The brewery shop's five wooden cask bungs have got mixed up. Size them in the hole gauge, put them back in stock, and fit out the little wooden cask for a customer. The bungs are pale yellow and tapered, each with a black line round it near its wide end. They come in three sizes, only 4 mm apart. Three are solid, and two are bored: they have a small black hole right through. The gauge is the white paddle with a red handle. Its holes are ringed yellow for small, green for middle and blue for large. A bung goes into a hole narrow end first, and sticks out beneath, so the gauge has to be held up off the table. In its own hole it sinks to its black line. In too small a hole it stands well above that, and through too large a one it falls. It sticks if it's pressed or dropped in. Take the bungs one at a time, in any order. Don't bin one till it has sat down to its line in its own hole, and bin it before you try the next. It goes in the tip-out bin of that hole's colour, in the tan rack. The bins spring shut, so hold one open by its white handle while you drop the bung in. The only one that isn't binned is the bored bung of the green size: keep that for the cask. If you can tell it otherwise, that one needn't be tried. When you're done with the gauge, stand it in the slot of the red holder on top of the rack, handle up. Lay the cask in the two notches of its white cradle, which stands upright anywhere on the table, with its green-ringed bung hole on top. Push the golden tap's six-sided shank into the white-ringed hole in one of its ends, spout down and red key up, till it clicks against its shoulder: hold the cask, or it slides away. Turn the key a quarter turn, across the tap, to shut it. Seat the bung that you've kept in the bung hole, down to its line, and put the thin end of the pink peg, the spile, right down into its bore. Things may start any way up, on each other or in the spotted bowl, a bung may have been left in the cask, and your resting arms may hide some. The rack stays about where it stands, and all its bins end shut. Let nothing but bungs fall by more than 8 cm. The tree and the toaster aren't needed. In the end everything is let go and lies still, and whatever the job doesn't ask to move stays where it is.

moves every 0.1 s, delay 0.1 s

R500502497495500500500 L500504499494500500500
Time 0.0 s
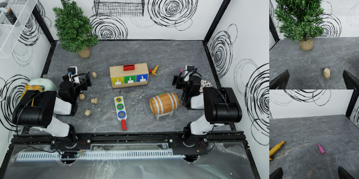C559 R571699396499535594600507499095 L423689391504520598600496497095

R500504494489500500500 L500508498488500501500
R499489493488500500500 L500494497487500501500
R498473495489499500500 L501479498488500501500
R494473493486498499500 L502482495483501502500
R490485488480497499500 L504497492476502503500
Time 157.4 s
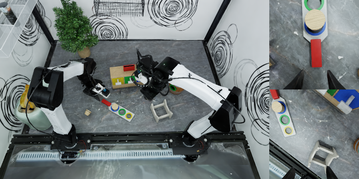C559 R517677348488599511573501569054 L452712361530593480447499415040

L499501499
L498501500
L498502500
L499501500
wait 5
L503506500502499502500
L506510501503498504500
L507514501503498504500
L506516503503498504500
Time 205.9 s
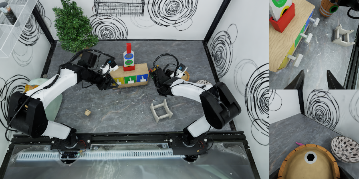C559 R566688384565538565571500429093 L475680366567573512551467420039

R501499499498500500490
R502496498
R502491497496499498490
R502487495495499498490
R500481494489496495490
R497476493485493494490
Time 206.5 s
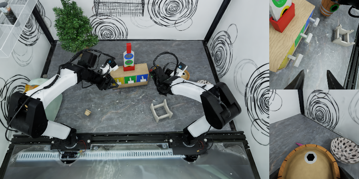C559 R565683385566539564571496430093 L475680366567573512551467420039

R486478492473484489490
R476484489463476486490
R467490484454469482490
R464493480450465481490
R466495473449463479490
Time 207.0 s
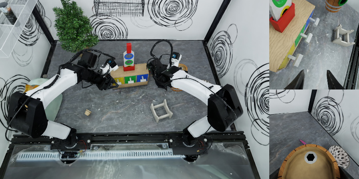C559 R554671384555551566583463459093 L475680366567573512551467420039

R469498469448462477490
R471499462448461477490
R474498459449460477490
R474498456452459479490
R474499455454457480490
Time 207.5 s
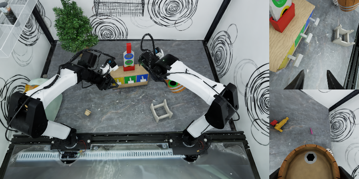C559 R541664378542567561578439514093 L475680366567573512551467420039

R476513452454456480490
R478526449454456480490
R481539444453455479490
R482542442453455480490
R485542440454454481490
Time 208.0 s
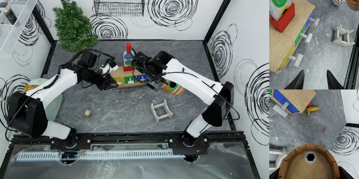C559 R530667366530582548542443571093 L475680366567573512551467420039

R489542437454454481490
R493541434454454482490
R496539433455455483490
R501536437459461484490
R505533441463467485490
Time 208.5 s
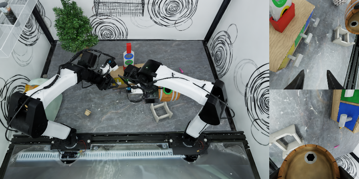C559 R521680349525593528483476596093 L475680366567573512551467420039

R511529451470477487490
R515525459475485489490
R516517468480492491490
R514512473483495493490
R513509475485497494490
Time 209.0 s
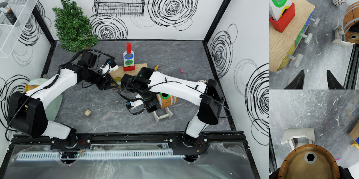C559 R521685343527594521467488594093 L475680366567573512551467420039

R514508475486498494490
R515508475486499493490
R515508475486499493490
R514506477487499493490
R512503481490500495490
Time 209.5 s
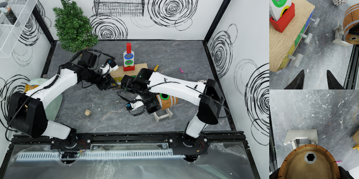C559 R522687341529594516466495594093 L475680366567573512551467420039

R510501486493500496490
R507499491495501497490
R504498496
R502498499
hold
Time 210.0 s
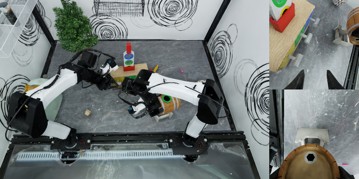C559 R525687337533594509466503594093 L475680366567573512551467420039

R499499502
R499499502
R498499502
R498499502
R498499502
R498499502
R499499502
hold
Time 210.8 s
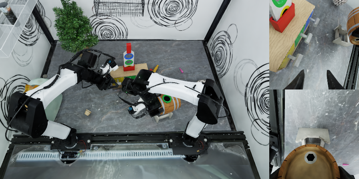C559 R525687337533594509466503594093 L475680366567573512551467420039

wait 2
R496511502503499499490
R494521503504499497490
R496528503504500497490
R500530501502500497490
R503523500502501498490
R503517500502501498490
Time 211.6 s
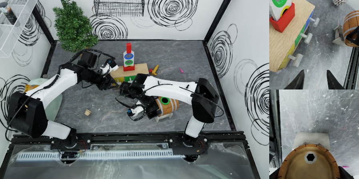C559 R524695337536593510465503594093 L475680366567573512551467420039

R503512501
R503509500
R504507500
R504506500
R504506500
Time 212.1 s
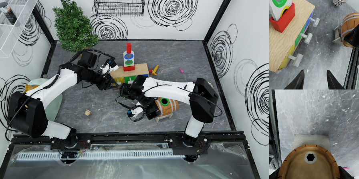C559 R524696337536593510466503594093 L475680366567573512551467420039

R504506500
R503505500
R501504500
R499504499
R499503499
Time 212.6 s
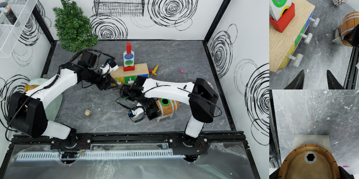C559 R525697337538592512465502594093 L475680366567573512551467420039

R499503499
R499503499
R499503499
R499503499
R499503499
R499503499
R499503499
R499503499
R499503499499500501514
R499503499
R498502498
R497499498
R495495497499501500500
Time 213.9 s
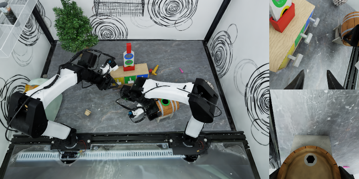C559 R525698337538592513465501594094 L475680366567573512551467420039

R493494495
R490491494
R488488493
R484485493498501501500
R483483492497502502500
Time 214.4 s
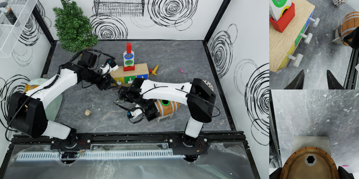C559 R522696336538591514465500594094 L475680366567573512551467420039

R480476495498507508500
R479469497499512514500
R486451506503521528500
R493436515506529540500
R507420524512537548500
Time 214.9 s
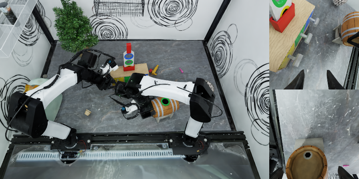C559 R518686339523597512482492598094 L475680366567573512551467420039

R511414528517540550500
R504431535515546542460
R497448543511552534460
R488469557506558527461
R485480566505562524481
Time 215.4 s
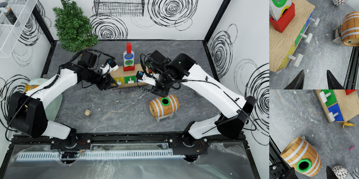C559 R525663353491595529549479584045 L475680366567573512551467420039

R488485573506563523491
R492485576508564523500
R498486578509561522500
R501488578510558522500
R502503577508550518500
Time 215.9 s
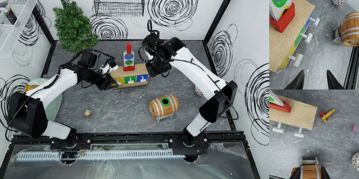C559 R525665379499594534597492524036 L475680366567573512551467420039

R502516576505543514500
R501534573500534511500
R501546570498529509500
R504554563497525508500
R505556559496522508500
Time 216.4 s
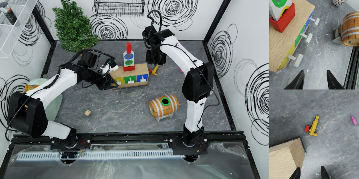C559 R530685404509596525597496477036 L475680366567573512551467420039

R507555552497520508500
R510554548497518508500
R510545537498515506500
R508536531500511506500
R501516522503507505500
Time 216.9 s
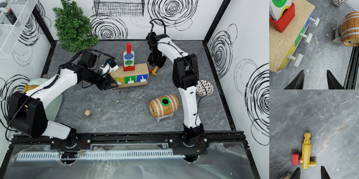C559 R537712417512599510589494455036 L475680366567573512551467420039

R496500518505503505500
R492491516506501504500
R491490514505500504500
R492491513505500504500
R492493511504500504500
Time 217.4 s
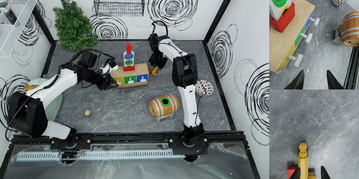C559 R538712420510599511588496452036 L475680366567573512551467420039

R494496508503500503500
R496498506
R498500504
R499501502
hold
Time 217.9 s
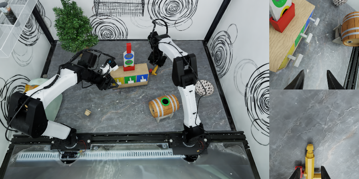C559 R536712422508599513588499452036 L475680366567573512551467420039

hold
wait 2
R501506504501501501500 L506493502494488497500
R501513507502502502500 L511486503489476495500
R501518506 L521471499484465489500
R502522501 L527457494482459484500
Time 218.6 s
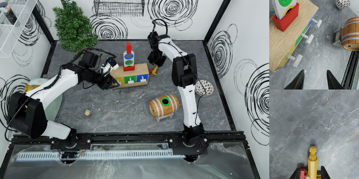C559 R535713424506598516588502452036 L479678365567573516561459432039

R504521497498501500500 L529447489481457478500
R504518496 L528444488479457473500
R504512497 L528441487479462469500
R504509496 L527438486481468466500
R505507496 L531458493486476471500
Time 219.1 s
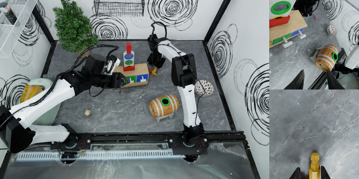C559 R535717424506598516588503452036 L492659356576557530564429470039

R505507495497501499500 L535478501490483477500
R504506495497501499464 L531507508492488487500
R503503497498500499464 L525529511493492495500
R501501497499500499483 L514525509495494498500
R501501497499500499483 L507510507499495498500
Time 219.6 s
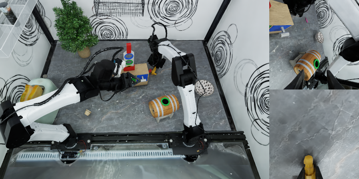C559 R536719424506599515587502451018 L504662355580551533557419488039

R502501496498500499483 L503495505502496496500
R502502495 L502493504502497496500
R502495495 L501496503502497497500
R502488495497500499490 L500497502501498498500
R501468499502500500490
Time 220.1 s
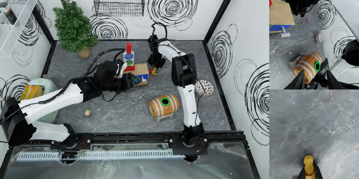C559 R536719423506599514587501451018 L504660356580548535555417488039

R499448506507500502490
R497421513516500505490
R495393518524500507490
R494371515530501510490 L500498499
R494363511532501512490 L500498499
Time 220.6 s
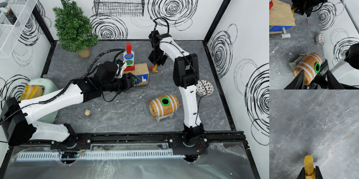C559 R536695424503596526587511451018 L504661356580548536555417488039

R486379492527504515490
R478399476520505519490
R465431450509506523490
R453454431501506526490
R450471417495505528490
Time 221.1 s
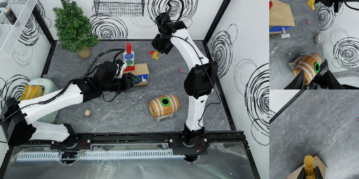C559 R530669411488591540579533448018 L504660356580548536555417488039

R453474414493506529490
R464478415493506527490
R470481417493505525490
R478486431495503520490
R484489445497502517490
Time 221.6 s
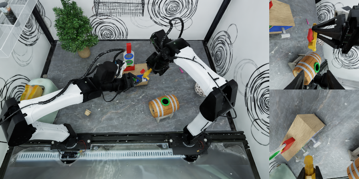C559 R518668373468591525567541438018 L504660356580548536555417488039

R488487472500501513490
R490486489503501509490
R491484501505500507490
R492485502505499506490
R493485502506499506490
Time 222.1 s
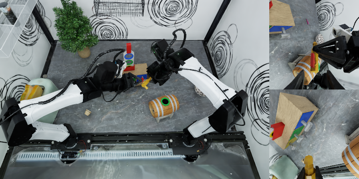C559 R517669366463590522563542434018 L504660356580548536555417488039

R493485502506499506490
R494486502505499505490
R496489501504499503490
R497495501
R498497501
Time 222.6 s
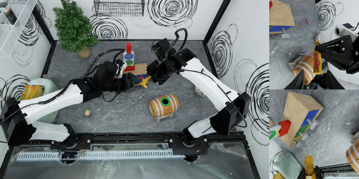C559 R516666366459588526561547437018 L504660356580548536555417488039

R500498501
R500498501
hold
R500498501
R500498501
R500498500
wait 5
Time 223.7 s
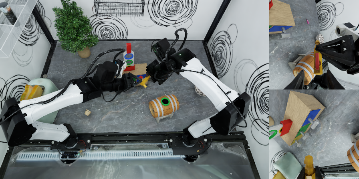C559 R515665366459587526561548437018 L504661356580548536555417488039

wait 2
L505498498500498495500
L510496496500496491500
L511498499500496491500
L508502504500495493500
L509505510500495496500
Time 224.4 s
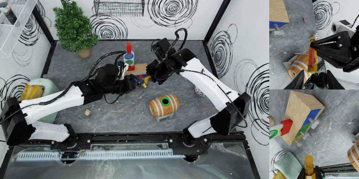C559 R515665366458587526561548437018 L507659354583543536549414488039

L513510512500496498500
L515516511
R497499499 L515516511
R496499500 L511512509499498500500
R498499502 L508505508
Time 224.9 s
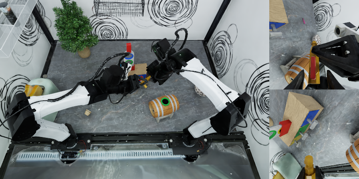C559 R515665366459588526561547437018 L512664356582544537550414490039

R500500502 L506501507
R501500502 L505499506
R501500502 L504498505
R502501501 L503499505
R502501501 L503499505501498498461
